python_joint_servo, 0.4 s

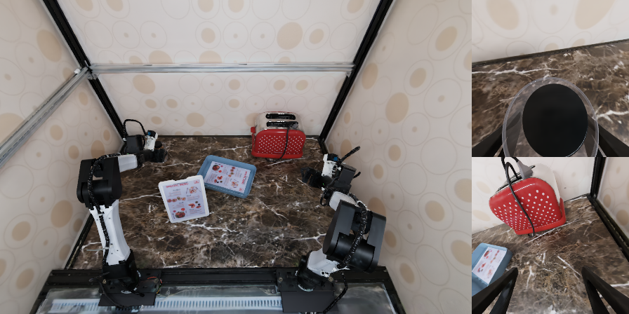R joints -26 84 39 9 -31 3, 383 -395 137, 85 16 -50, -3 -94 -35, 93. L joints 7 126 81 4 16 12, 572 332 67, 76 -18 -62, -22 -98 1, 78. Camera -147 -51 861, 65 -1 -76, -1 -100 1
right.servo_j([-0.450, 1.460, 0.679, 0.164, -0.541, 0.057])
right.gripper.move(0.093)
left.servo_j([0.123, 2.198, 1.422, 0.072, 0.279, 0.209])
left.gripper.move(0.078)

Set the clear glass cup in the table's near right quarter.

left.servo_j([-0.114, 1.973, 1.371, -0.070, 0.230, 0.196])
left.gripper.move(0.037)
